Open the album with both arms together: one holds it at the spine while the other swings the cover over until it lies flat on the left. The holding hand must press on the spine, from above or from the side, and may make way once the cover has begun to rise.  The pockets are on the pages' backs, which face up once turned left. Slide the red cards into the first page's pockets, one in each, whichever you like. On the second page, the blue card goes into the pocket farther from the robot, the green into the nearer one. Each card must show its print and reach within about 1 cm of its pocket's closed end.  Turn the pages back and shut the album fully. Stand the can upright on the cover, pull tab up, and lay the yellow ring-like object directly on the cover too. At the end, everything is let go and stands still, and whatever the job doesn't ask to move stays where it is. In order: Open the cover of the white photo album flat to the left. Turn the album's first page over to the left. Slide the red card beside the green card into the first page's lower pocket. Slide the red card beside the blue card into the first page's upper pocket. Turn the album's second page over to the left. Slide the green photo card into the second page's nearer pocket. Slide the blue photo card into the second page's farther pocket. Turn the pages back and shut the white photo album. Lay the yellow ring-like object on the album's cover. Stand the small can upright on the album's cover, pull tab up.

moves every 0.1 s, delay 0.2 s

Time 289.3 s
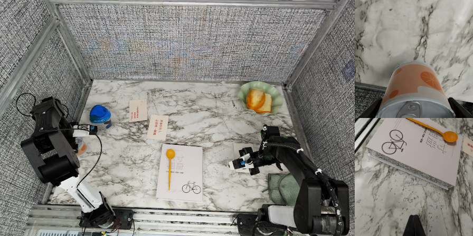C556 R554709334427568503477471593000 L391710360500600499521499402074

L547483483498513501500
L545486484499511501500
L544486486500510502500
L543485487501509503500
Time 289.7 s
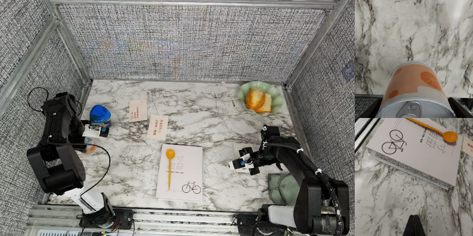C556 R554709334427568503477471593000 L408704356500600497501497400074

L543485487502508503500
L542486487502507503500
L541487486501507502500
L541488486501506502500
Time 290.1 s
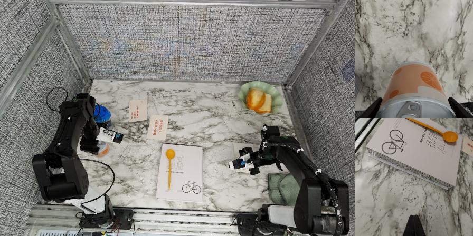C556 R554709334427568503477471593000 L421702353499600497488497401074

L541489486501506502500
L527490489501503502500
L526490489502502502500
L529490489502503502500
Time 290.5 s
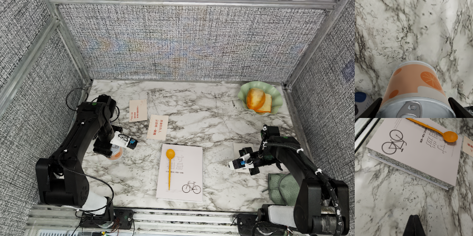C556 R554709334427568503477471593000 L435701349498600497476496403074

L538490488502506502500
L528490490502504501500
L526490491502502501500
L528490491502503501500
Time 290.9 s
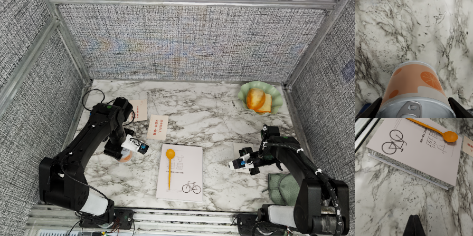C556 R554709334427568503477471593000 L448701346497600496465495406074

L538490490503506501500
L544490490503507501500
L543490493502506500500
L543490495503505500500
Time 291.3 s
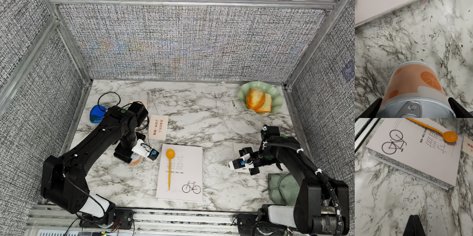C556 R554709334427568503477471593000 L457701342496600496459495409074

L528490498503502500500
L529490497503502500500
L533490497503504499500
L542490496503506499500
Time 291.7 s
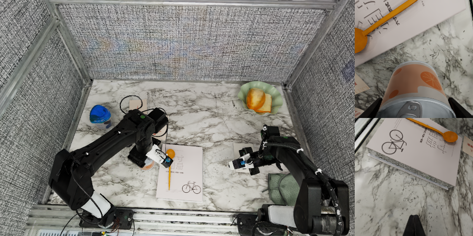C556 R554709334427568503477471593000 L469701339494600496450494414074

L532491496503504499500
L531491497503504499500
L534491496503504499500
L543490496503506498500
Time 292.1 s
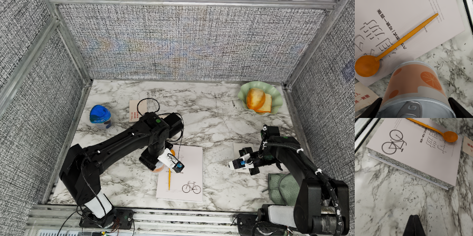C556 R554709334427568503477471593000 L480702336493600497442493419074

L548491493503508498500
L546491493502508499500
L545491493502508499500
L529490495502504499500
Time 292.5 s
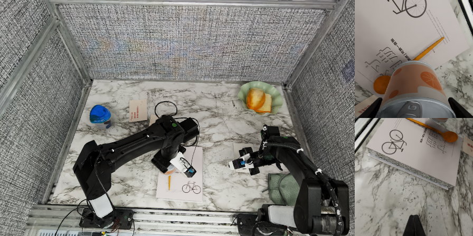C556 R554709334427568503477471593000 L493702334493600498435494424074

L526497494501504499500
L525502494501504499500
L528504495501504499500
L522509497502503498500
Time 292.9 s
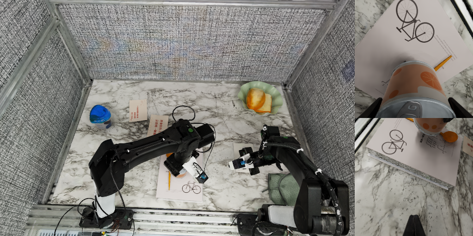C556 R554709334427568503477471593000 L504704332492600498429493430074

L514508499503501497500
L508508502503499496500
L504509501502499497500
L504506501502498498500
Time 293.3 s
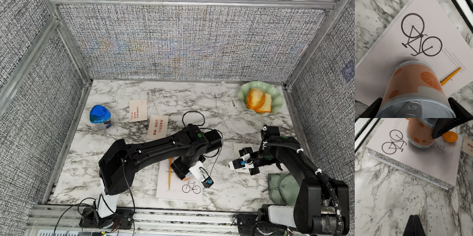C556 R554709334427568503477471593000 L508710330491600499426493433074

L505504501502498497500
L505503501502499497500
L503505501
L503502501
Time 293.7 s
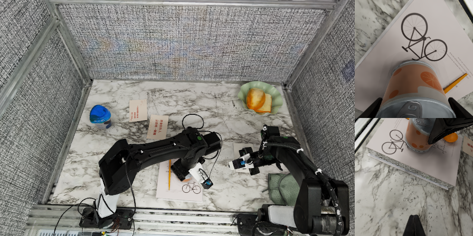C556 R554709334427568503477471593000 L508713330492600499426493433074

L504501501
L504503500
L503503500
L503503500
L503503500
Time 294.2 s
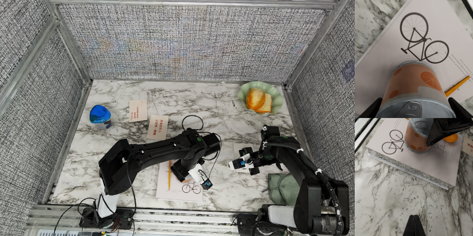C556 R554709334427568503477471593000 L508714330492600499426493433074

L503503500
L503503500
L503503501
L503502501
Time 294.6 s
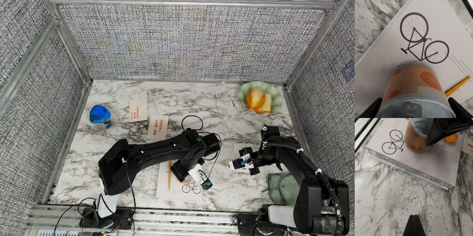C556 R554709334427568503477471593000 L508714330492600499426494433074

L503502501
L503502501
L503503501
L503502501
L503503501
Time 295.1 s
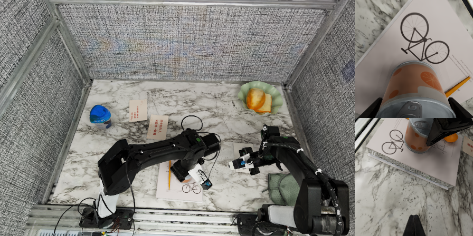C556 R554709334427568503477471593000 L508714330493600499426494433074

L502502501
L502502501501499500519
L502501501501499500519
L501476500501499500512
L498450499
L479439499502496498500
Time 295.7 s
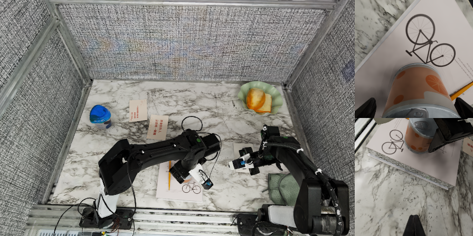C556 R554709334427568503477471593000 L509716331494600500427496432091

L457441497504491496500
L440455494504489496500
L439462496505488495500
L449472498505489495500
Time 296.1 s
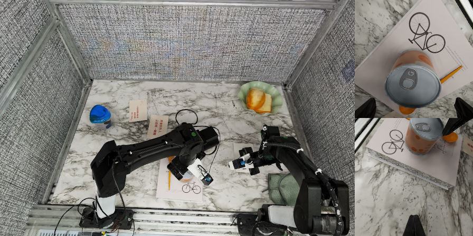C556 R554709334427568503477471593000 L505703331499600502430501429091

L463481498504492497500
L470484499504493498500
L473484499504494498500
L474484499504495497500
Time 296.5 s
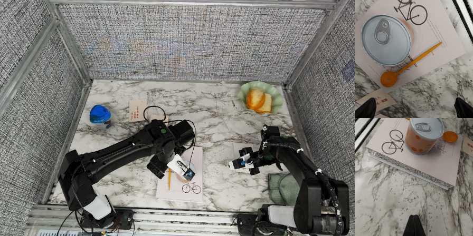C556 R554709334427568503477471593000 L490696331504600506438507422091

L476483500504495497500
L480485499504496497500
L483487499503498498500
L485489498502498499500
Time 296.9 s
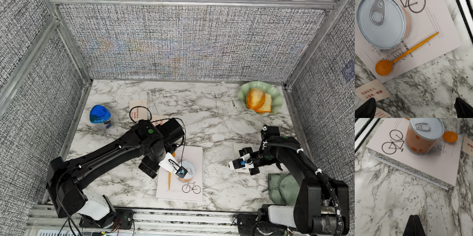C556 R554709334427568503477471593000 L483693331507599509444511418091

L486488499502498499500
L486489498502499499500
L485488497502499499500
L487489497
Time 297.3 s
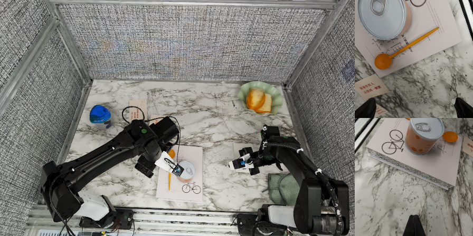C556 R554709334427568503477471593000 L481693332508599510446513417091

L490490496
L492492496
L493492495
L493492496
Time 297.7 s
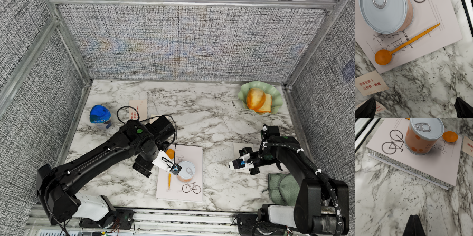C556 R554709334427568503477471593000 L479692332509599512448514416091

L493492496
L494492497
L496494498
L498496500
